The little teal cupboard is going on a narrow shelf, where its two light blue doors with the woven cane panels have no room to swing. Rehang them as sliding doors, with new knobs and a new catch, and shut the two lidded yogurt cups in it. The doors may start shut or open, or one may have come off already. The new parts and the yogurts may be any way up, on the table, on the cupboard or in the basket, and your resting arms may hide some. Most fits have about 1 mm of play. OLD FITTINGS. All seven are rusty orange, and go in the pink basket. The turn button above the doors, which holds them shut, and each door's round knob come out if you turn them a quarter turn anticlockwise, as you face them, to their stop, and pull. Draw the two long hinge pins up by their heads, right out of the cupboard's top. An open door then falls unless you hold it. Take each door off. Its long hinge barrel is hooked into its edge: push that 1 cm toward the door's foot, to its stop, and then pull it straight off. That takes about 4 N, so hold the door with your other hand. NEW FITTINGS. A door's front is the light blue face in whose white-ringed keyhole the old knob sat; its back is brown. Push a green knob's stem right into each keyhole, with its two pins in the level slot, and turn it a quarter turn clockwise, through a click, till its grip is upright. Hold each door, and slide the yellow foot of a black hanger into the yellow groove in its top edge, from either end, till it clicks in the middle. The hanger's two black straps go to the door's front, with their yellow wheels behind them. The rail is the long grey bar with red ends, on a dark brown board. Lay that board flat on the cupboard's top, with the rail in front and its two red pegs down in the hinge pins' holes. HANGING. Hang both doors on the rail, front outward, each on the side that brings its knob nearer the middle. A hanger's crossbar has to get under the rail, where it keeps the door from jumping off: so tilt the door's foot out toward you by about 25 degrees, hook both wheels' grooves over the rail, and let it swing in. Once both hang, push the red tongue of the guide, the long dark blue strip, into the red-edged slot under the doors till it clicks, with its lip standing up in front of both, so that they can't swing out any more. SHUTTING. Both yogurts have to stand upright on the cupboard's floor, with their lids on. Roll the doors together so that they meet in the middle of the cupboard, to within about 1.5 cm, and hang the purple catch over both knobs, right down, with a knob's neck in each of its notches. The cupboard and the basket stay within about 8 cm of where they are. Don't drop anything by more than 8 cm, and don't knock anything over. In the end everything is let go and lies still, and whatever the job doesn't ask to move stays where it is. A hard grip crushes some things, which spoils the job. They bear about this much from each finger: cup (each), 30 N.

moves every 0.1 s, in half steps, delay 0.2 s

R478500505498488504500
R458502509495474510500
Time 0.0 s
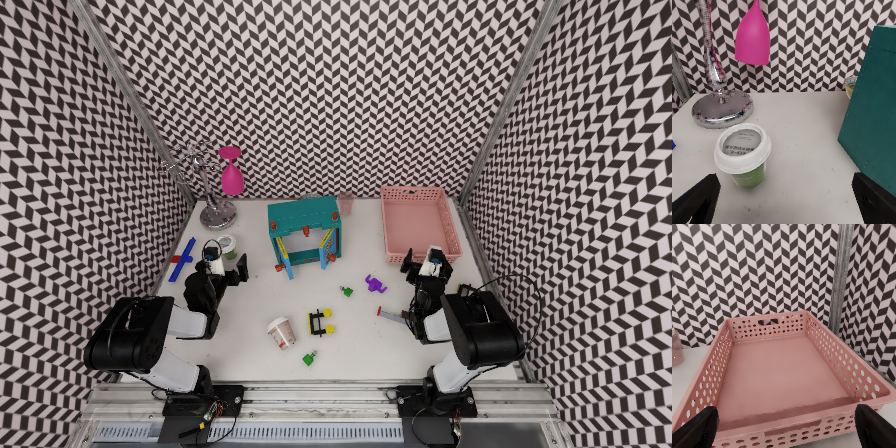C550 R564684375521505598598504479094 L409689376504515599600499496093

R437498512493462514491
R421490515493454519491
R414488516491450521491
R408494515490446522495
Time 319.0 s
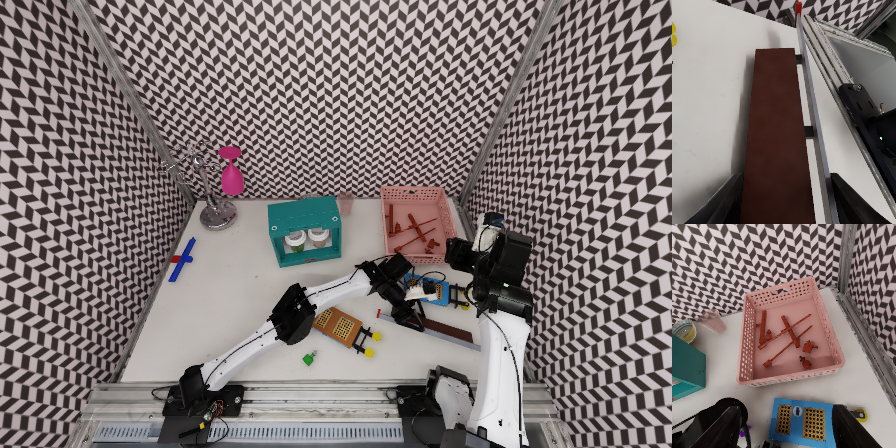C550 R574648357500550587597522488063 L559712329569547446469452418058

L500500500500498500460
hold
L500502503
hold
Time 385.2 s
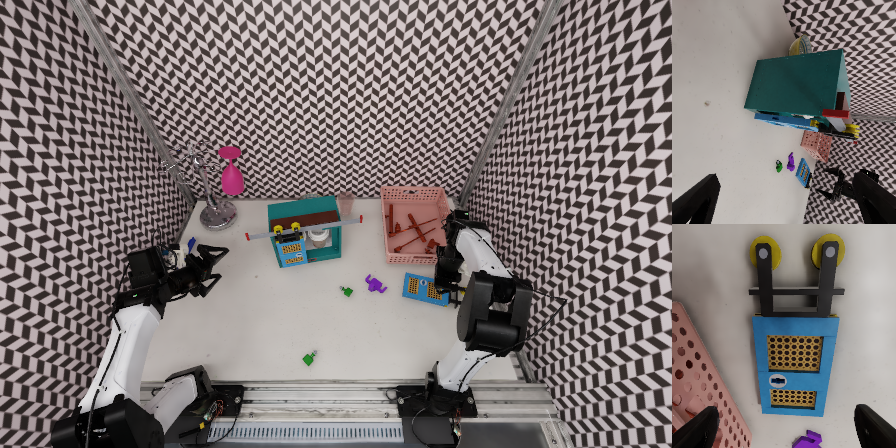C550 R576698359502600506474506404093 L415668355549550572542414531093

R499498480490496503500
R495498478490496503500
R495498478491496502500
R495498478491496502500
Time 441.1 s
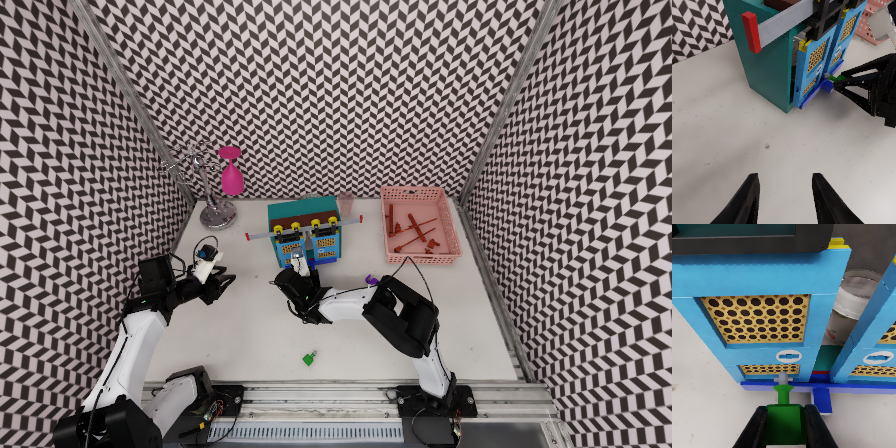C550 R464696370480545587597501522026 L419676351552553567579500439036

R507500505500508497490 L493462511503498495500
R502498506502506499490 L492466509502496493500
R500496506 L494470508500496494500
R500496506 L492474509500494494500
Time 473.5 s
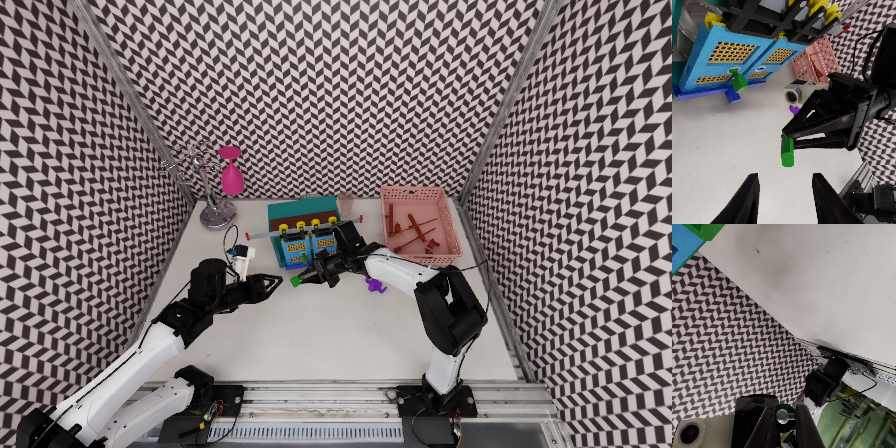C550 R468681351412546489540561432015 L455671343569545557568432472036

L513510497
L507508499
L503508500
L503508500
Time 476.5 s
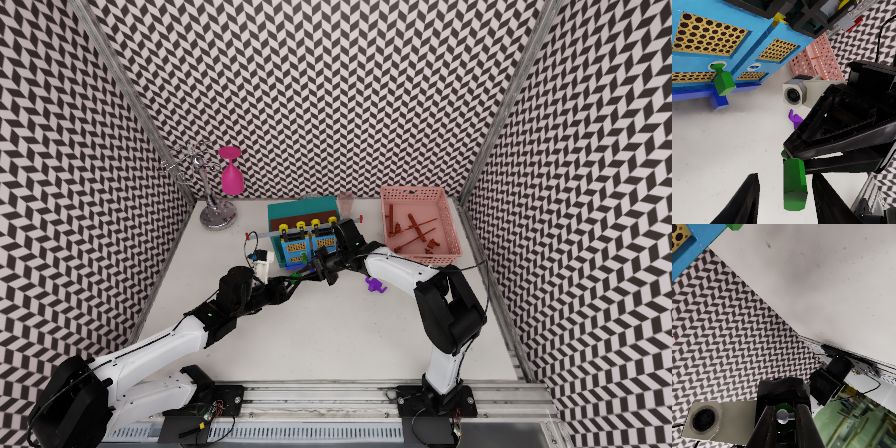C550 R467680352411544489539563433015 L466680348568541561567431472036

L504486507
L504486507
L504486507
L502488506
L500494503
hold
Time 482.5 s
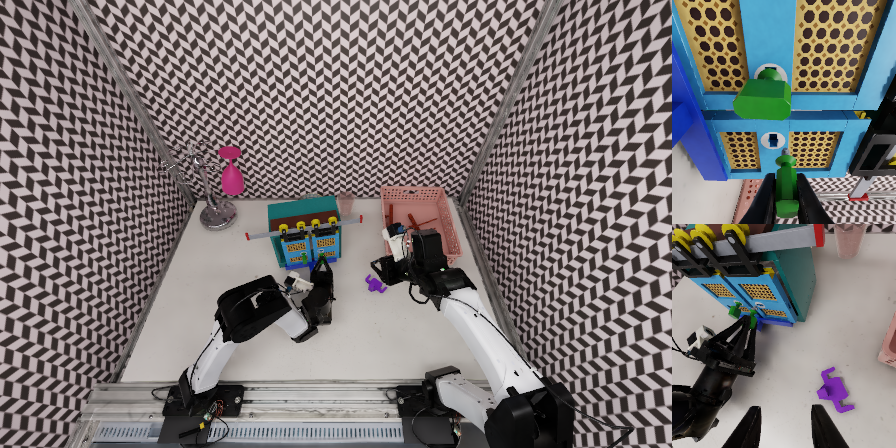C550 R523669356445562557583529548035 L482693376496498600498400497012

R527492504534492481500 L502522496495502507490
R520494499527492485500 L502522496495502507490
R519498497524494488500 L502518496497502505490
R519500494521494490500 L500514497
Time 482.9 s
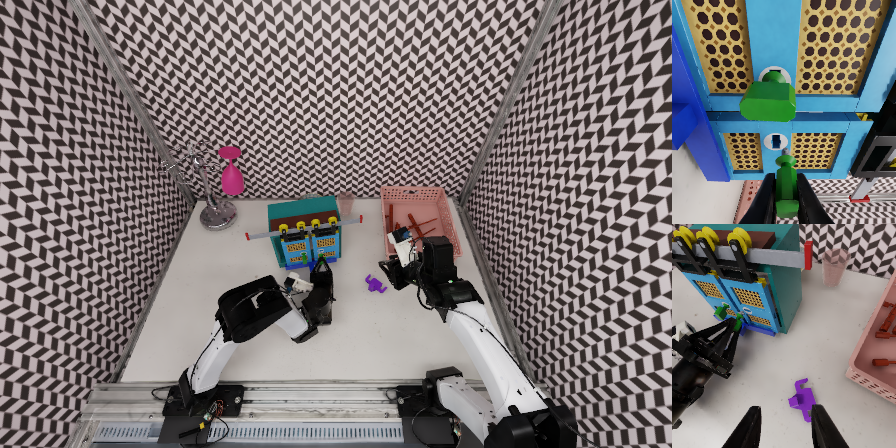C550 R528668357448555566583512555035 L482694376496498600498400498012

R516502494519496492500 L500508497
R510498497515496493500 L499504498
R503498495512496495500
R502498496507496496500
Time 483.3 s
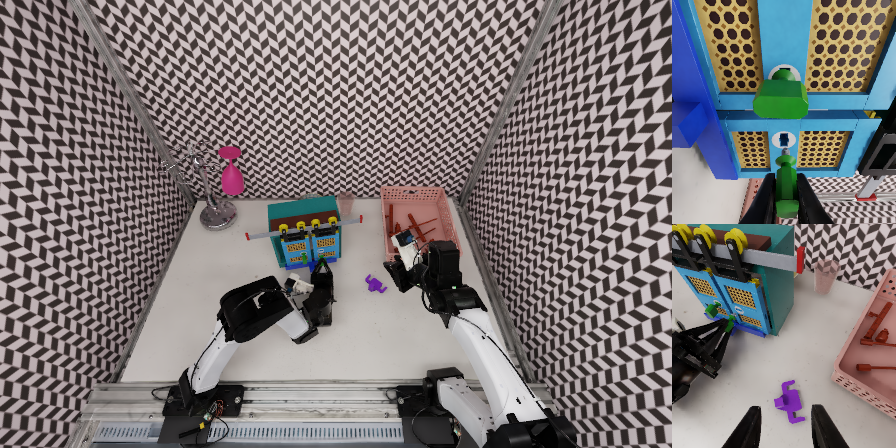C550 R531668357450552569582504557035 L482696375496499600499400499012

R500500494506496498500
R500502494
R500502494
R500502494
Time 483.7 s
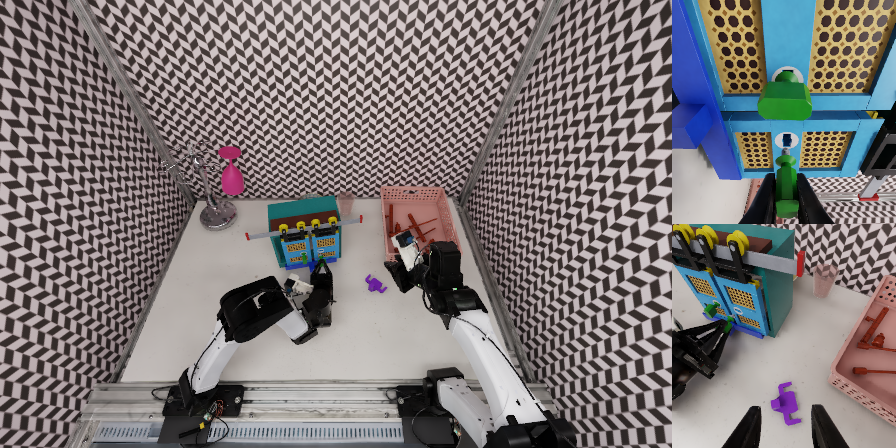C550 R531668357450551570582501558035 L482696375496499600500400499012

hold
hold
hold
hold
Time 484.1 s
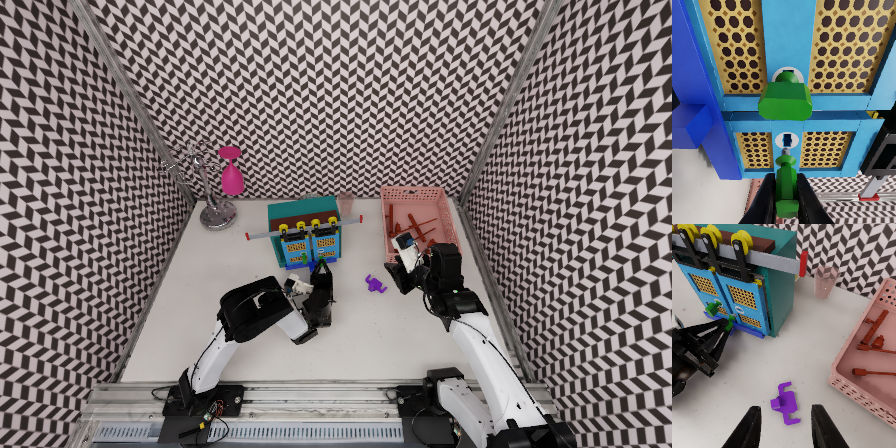C550 R531668356449550570581500559035 L482696375496499600500400499012

L500496506
L499496511500498500490
L499496514
L500494516
L503492513
L505490512
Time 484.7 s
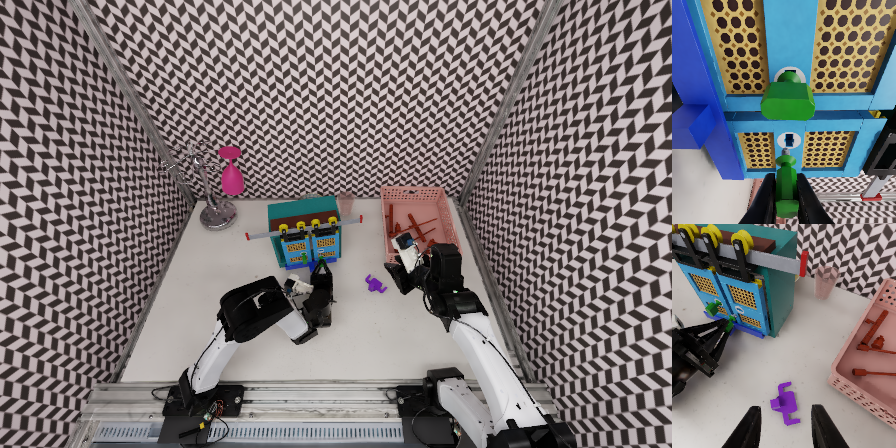C550 R531668356449550570581500559035 L482697375496500600501400500012

L503490516
L501490520
L498492523
L497496521
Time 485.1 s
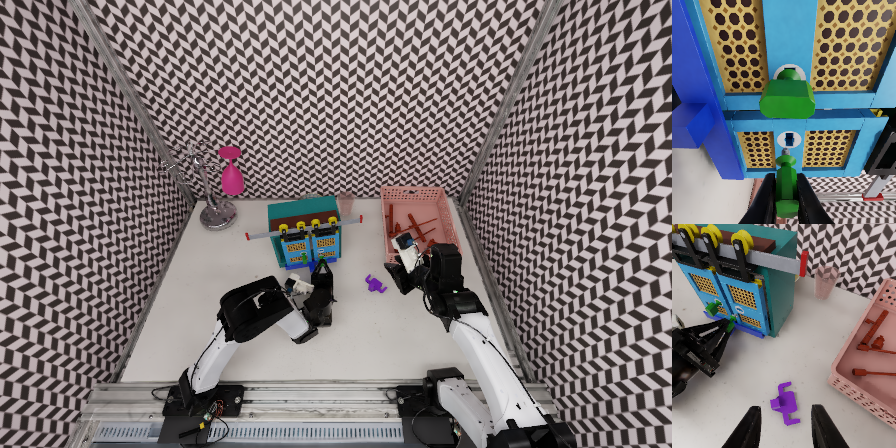C550 R531668356449550570581500559035 L482697376496500600501400500012

L499496517
L502498512
L501498510
L501498510
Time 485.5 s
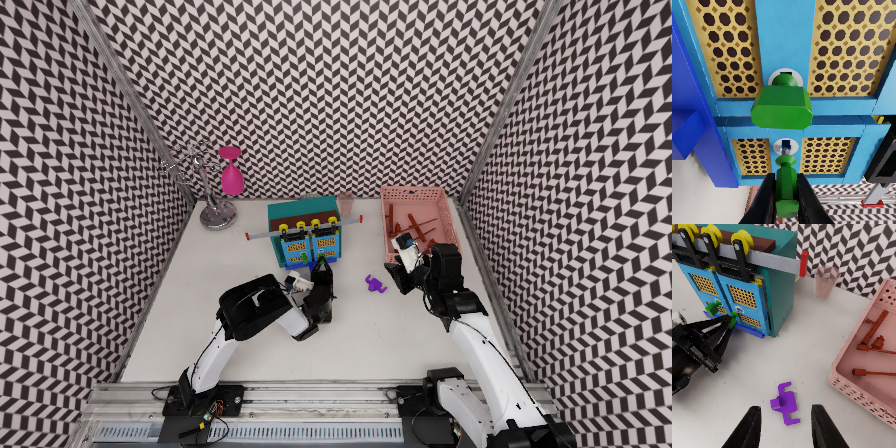C550 R531668356449550570581500559035 L482696377496500600500400500012

L499498508
L499500508
L500502503
hold
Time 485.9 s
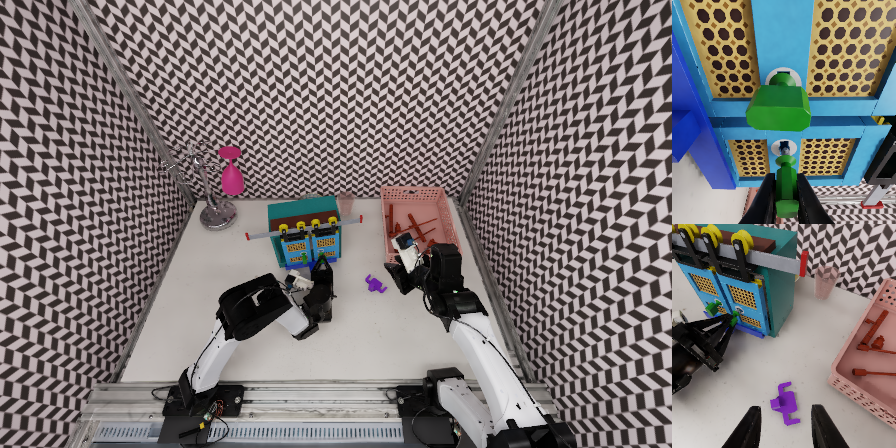C550 R531668356449550570581500559035 L482696378496500600500400500012

hold
hold
hold
hold
hold
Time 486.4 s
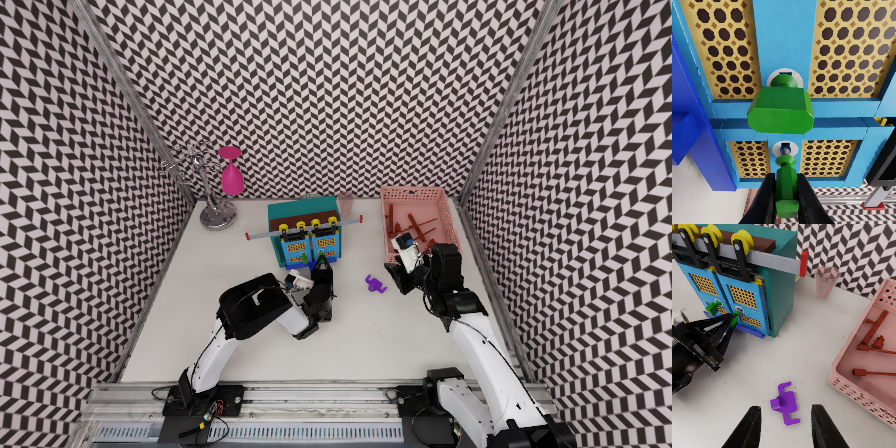C550 R531668356449550570581500559035 L482696378496500600500400500012

hold
L498500501
L497500503
L495500507
L496498511
L496498514
L496500517
L496502517
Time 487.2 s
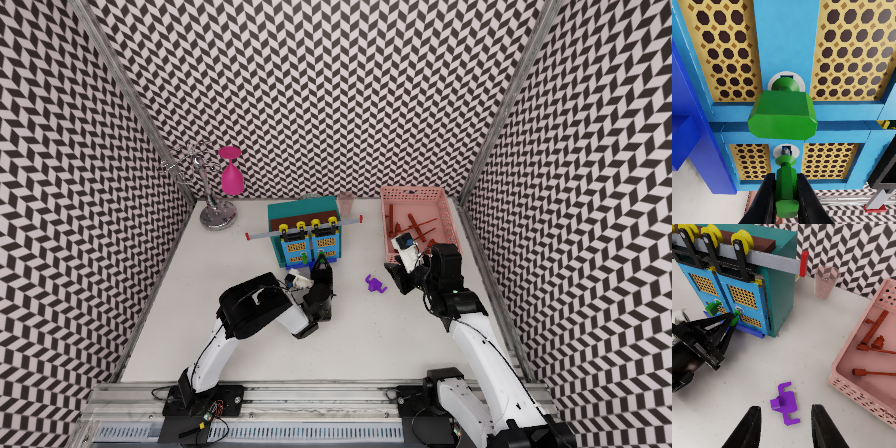C550 R531668356449550570581500559035 L482696379496499600500400499012

L496502517
L498500513
L498502513
L496502511
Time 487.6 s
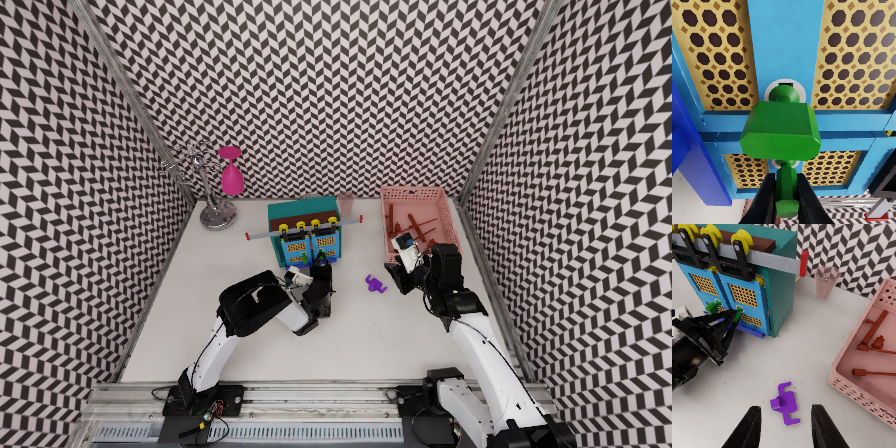C550 R531668356449550570581500559035 L481696382496499600499400499012

L496502511
L496502511
L496502511
L496502511
L498502510
L498502510
L498502510
L498502510
L498502510
L498502510
L498502510
L498502510
L498504510494500518490
L498506510490500535490
L498506510487500559490
L498506510483500575490
L495504510479498589490
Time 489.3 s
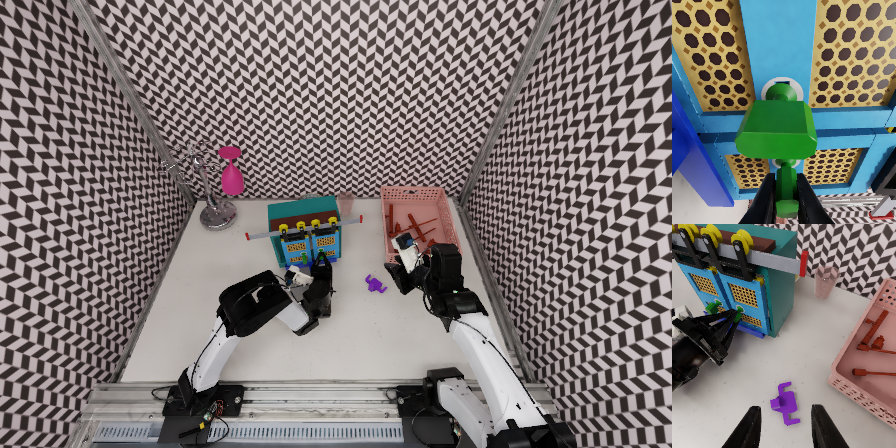C550 R531668356449550570581500559035 L481696382496499600505400500012

L497504508477498599490
L495506510475498603490
L495506510475500606490
L494504508475500606490
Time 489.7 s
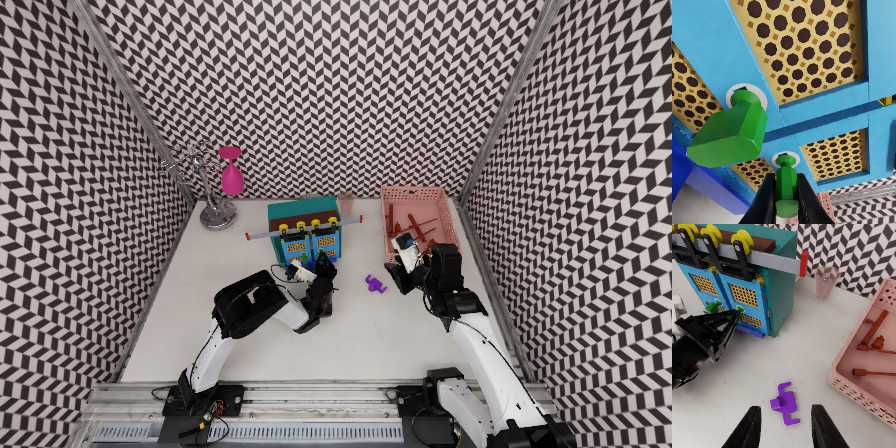C550 R531668356449550570581500559035 L482696382494505600539408507012

L494504508475502606490
L494504508475502606490
L492506506473502604490
L492506506473502604490
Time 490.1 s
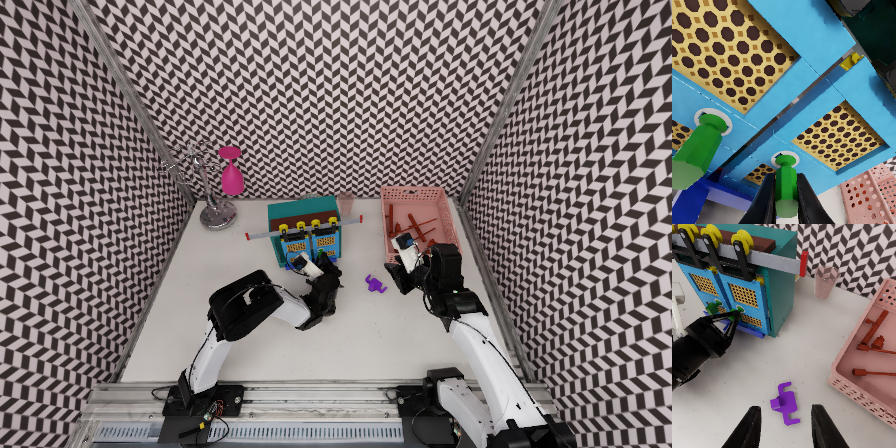C550 R531668356449550570581500559035 L482696382489510599575436515012

L491506508473502604490
L492504509474502596490
L492502509478502588490
L492502509482502562490
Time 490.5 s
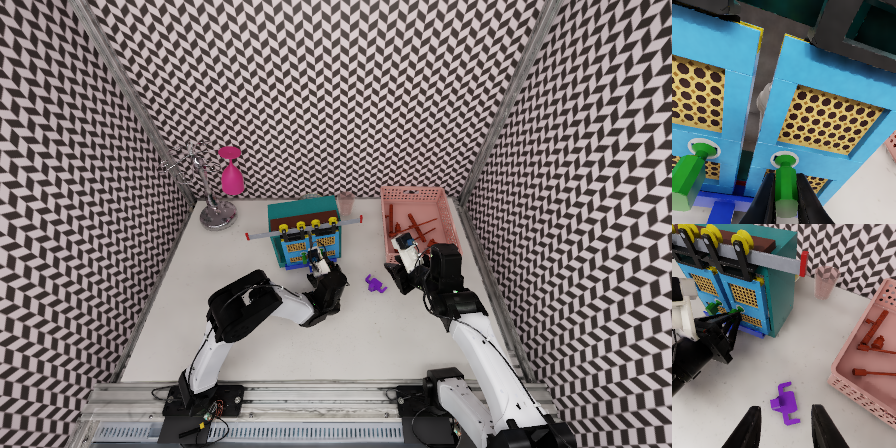C550 R531668356449550570581500559035 L482696382483513598595477520012

L492502509487502540490
L493502511493502522490
L495502510493502514490
L495500510495502510490
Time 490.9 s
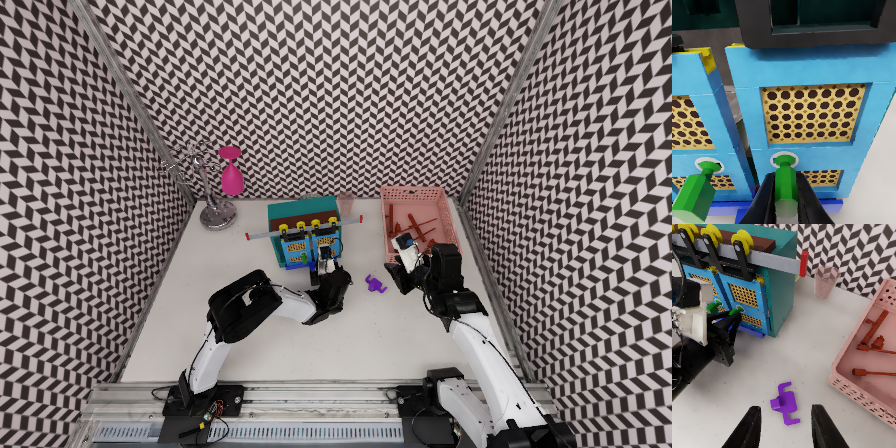C550 R532668356449550570581500559035 L482697382479514597598505521012

L495500510497502508490
L495502510495502507490
L495502510495502507490
L495500510497502505490
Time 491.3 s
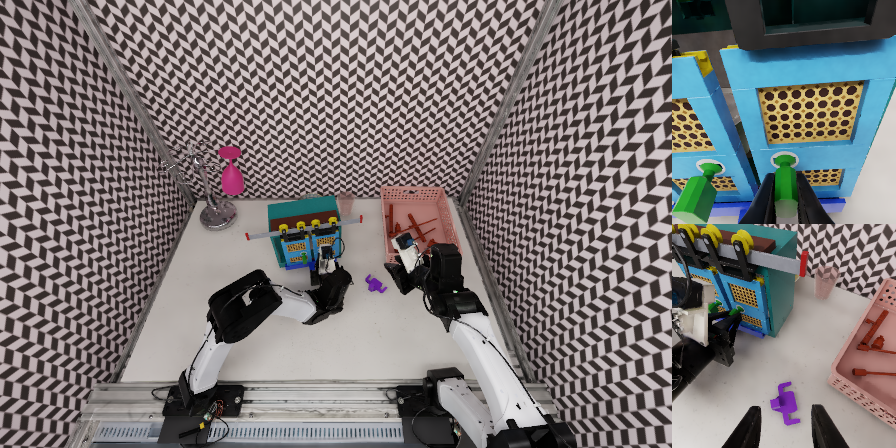C550 R532668356449550570581500559035 L482697382478514597598507521012

L495502510497502505490
L495502510497502505490
L495502510497502505490
L495500510497502505490
L491500508497502503490
L487498503497502500490
L483498499497502497490
L478498495499502496490
L478498495
L475498492
L472500489499498496490
L471500488
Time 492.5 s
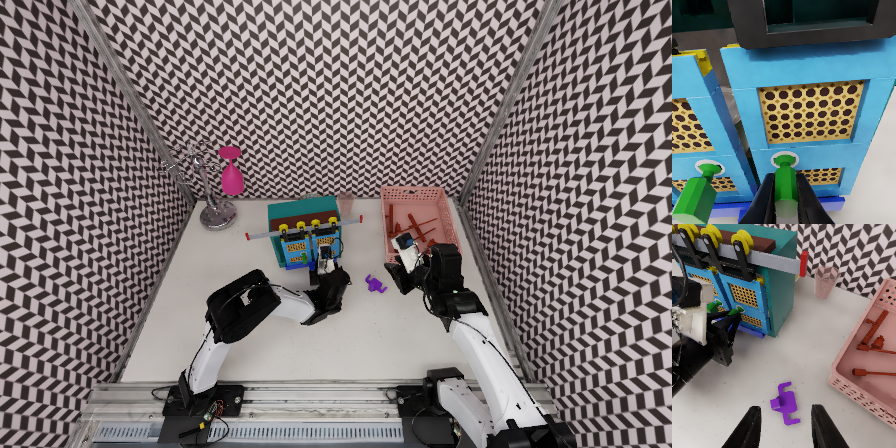C550 R532668356449550570581500559035 L482697382481515597598506518012

L472500489
L474498491
L477498491
L477498491
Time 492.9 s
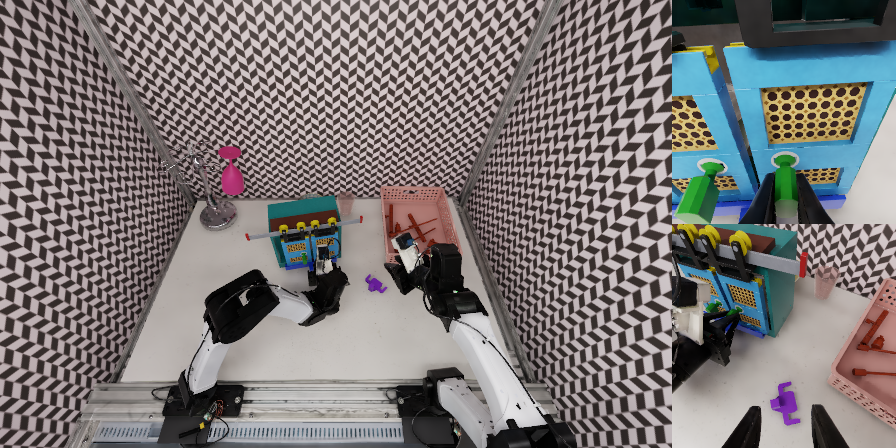C550 R532668356449550570581500559035 L481697381482515597598504517012

L481498493
L489498493
L493498495
L496498495
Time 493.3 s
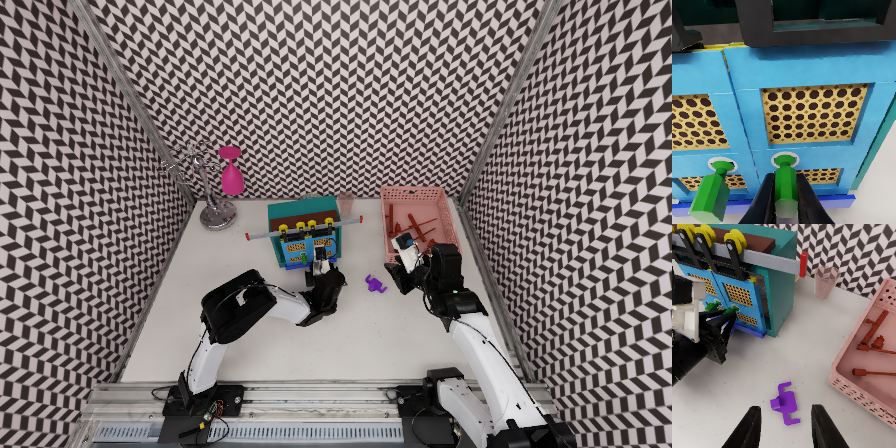C550 R532668356449550570581500559035 L479697381482516597598504518012

L497500497
hold
hold
hold
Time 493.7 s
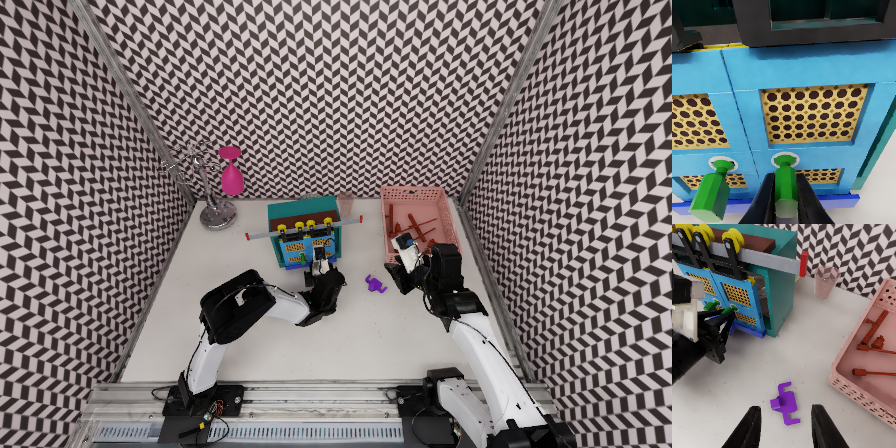C550 R532668356449550570581500559035 L478697381480516597598505519012

hold
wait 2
L502500499500502500518
L502498499500502500518
L502498499500502500515
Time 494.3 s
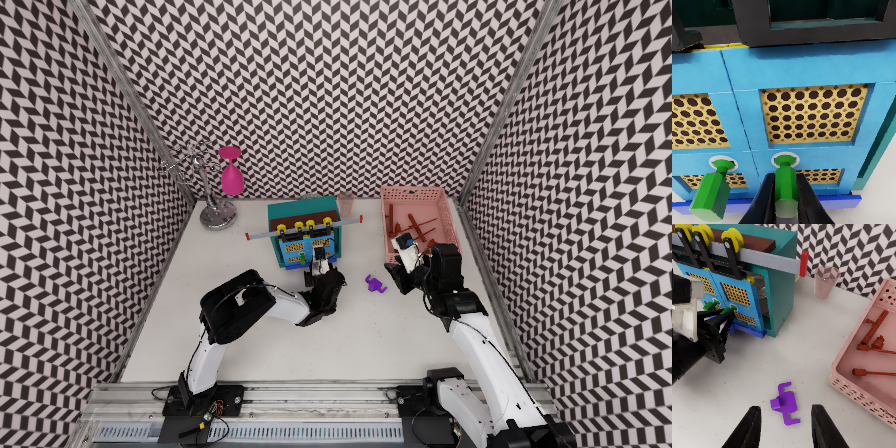C550 R532668356449550570581500559035 L478697380480516597598505520013

L507492502
L507490502
L507490502
L507490502
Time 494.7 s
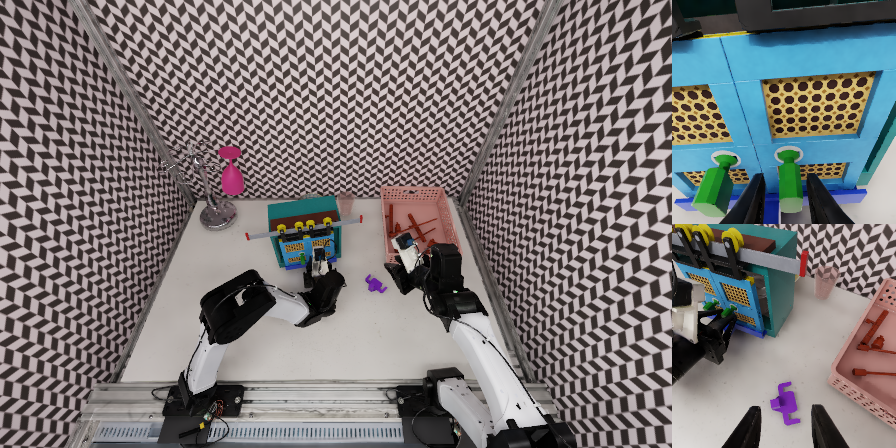C550 R532668356449550570581500559035 L477698380480517596598507519028

L507490502
L505490503
L505492503
L504494502
L504494502
L504496502
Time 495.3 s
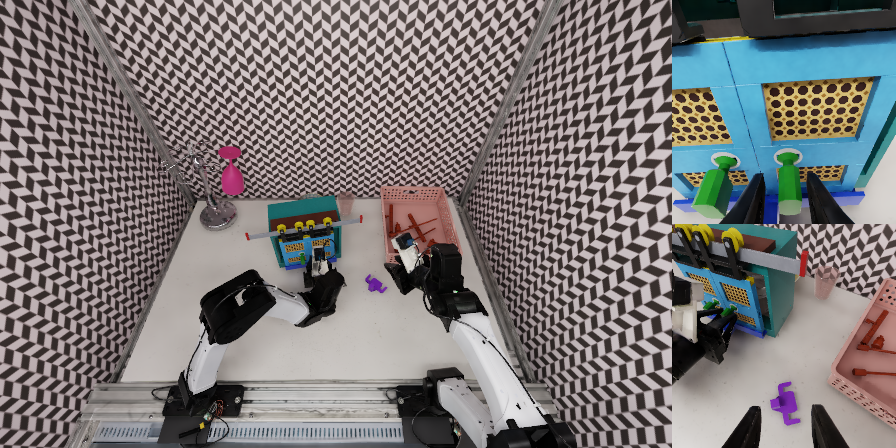C550 R532668356449550570581500559035 L477697380480516597598506519028

L504496502
L504496502
L503496500
L503496500
hold
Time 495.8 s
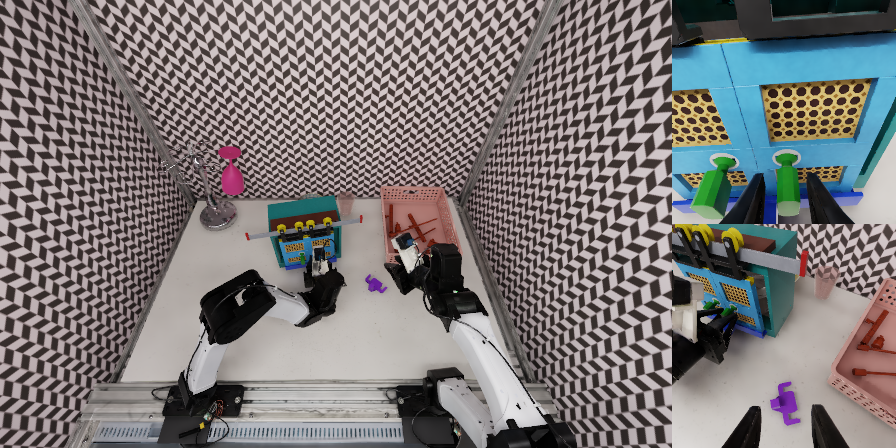C550 R532668356449550570581500559035 L477697380480516597598505519028

hold
hold
hold
hold
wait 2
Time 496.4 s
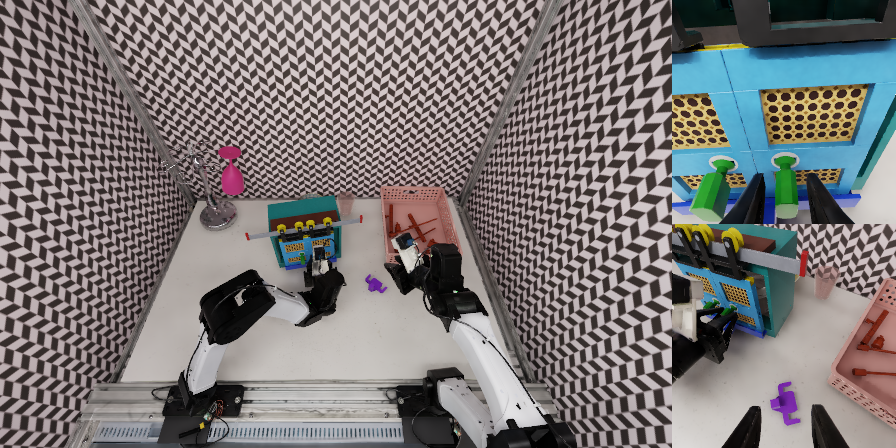C550 R532668356449550570581500559035 L478697380481516597598505519028

R497508500499492490500 L500504482
R493516498499482480500 L503506461498496501500
R490524498498474470500 L492504436494496500500
R487520500500466466500 L483508412490498501500
R487508500504464465500 L451498415486498499500
R487506500504466468500 L427488433482496497500
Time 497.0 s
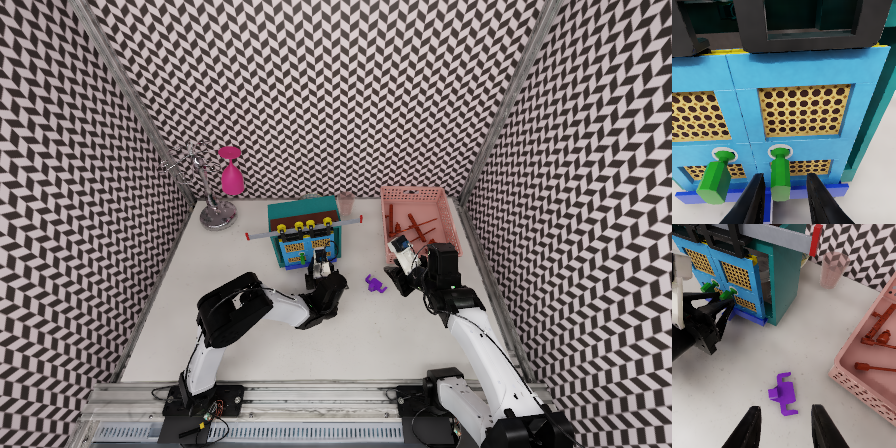C550 R532673356450557565577495564035 L479695376482517597598503517028

R487506498504468471500 L417486450479496494500
R486508499502470472500 L418484457478500493500
R489510499502470472500 L418492462475502495500
R490508501502472472500 L416500466473504499500
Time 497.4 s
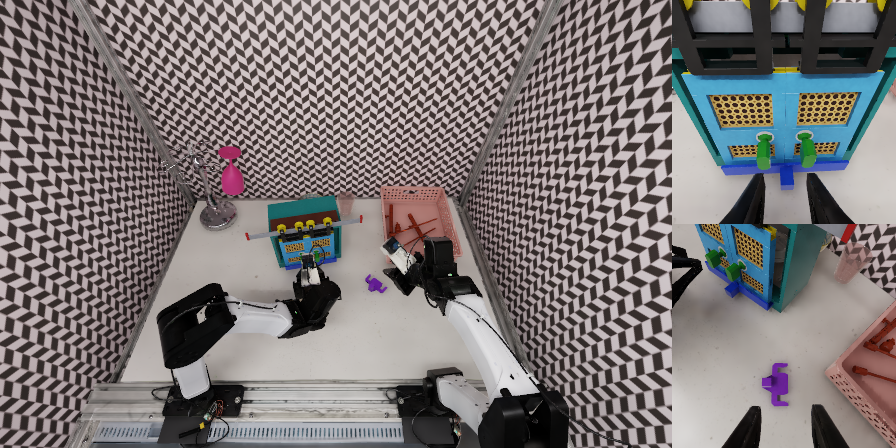C550 R531676356450565558566484574035 L472687365485523596599497516028

R490510501504472471500 L416500469472504498500
R489510499504470471500 L417502471472506498500
R490510501502472472500 L421504473471506496500
R491510502501472470500 L421504475472508495500
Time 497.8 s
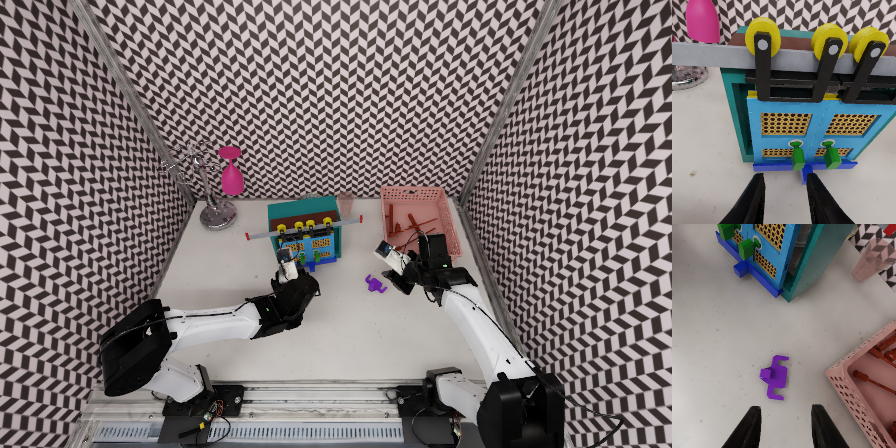C550 R530678356452571551553477582035 L461678361489531594598490514028

R491510502501472470500 L422506477472508495500
R490512501499472472500 L421508475471508493500
R492512499499474472500 L422512477474506494500
R492512499499474472500 L422516477475506492500
